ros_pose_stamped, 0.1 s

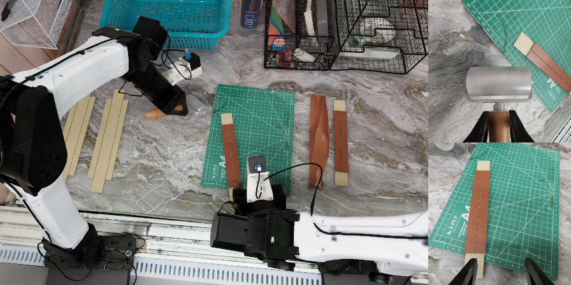R 146 -67 63, 71 6 -70, 11 -99 3, 52. L 338 111 75, -7 -40 -91, -70 -63 33, 22. Camera -1 -3 721, 36 4 -93, 2 -100 -4
right_pose: {position: {x: 0.1464, y: -0.0670, z: 0.0630}, orientation: {x: -0.921, y: -0.054, z: -0.385, w: 0.008}}
right_gripper: {position: 0.0522}
left_pose: {position: {x: 0.3376, y: 0.1113, z: 0.0745}, orientation: {x: 0.903, y: -0.377, z: 0.048, w: 0.202}}
left_gripper: {position: 0.0224}

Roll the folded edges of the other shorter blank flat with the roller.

right_pose: {position: {x: 0.1657, y: -0.0538, z: 0.0625}, orientation: {x: -0.945, y: -0.074, z: -0.318, w: 0.011}}
right_gripper: {position: 0.0525}
left_pose: {position: {x: 0.3975, y: 0.1243, z: 0.1052}, orientation: {x: 0.801, y: -0.506, z: 0.197, w: 0.254}}
left_gripper: {position: 0.0000}
